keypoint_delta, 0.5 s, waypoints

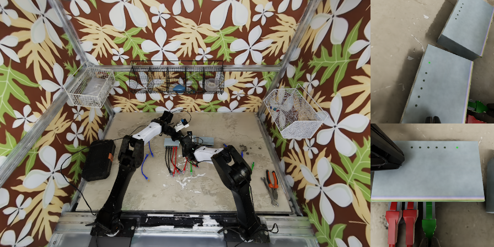R 14 865 529, -4 77 63, 100 -1 6, 6. L -24 847 605, 72 69 5, 31 -26 -91, 0. Camera 886, -1 76 65, 100 2 0

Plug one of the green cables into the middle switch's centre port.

R501496509505494507494495506 L499524497492508491491510490
